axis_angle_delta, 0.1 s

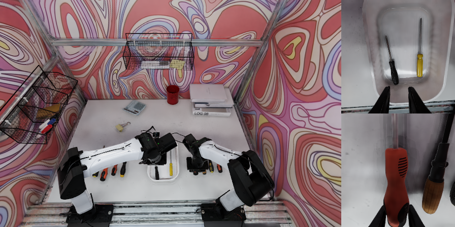R 190 -198 32, -6 -3 -100, -1 -100 3, 29. L 209 0 130, 26 -3 -97, -3 -100 2, 24. Camera -122 -57 883, 64 -1 -77, -1 -100 0

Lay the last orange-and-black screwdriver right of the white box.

right position: 1.5 0.6 -0.1; rotation: 0.33 -0.94 0.08 4.4; gripper: 0.0
left position: 0.2 0.0 -0.4; rotation: 0.53 0.04 0.85 2.8
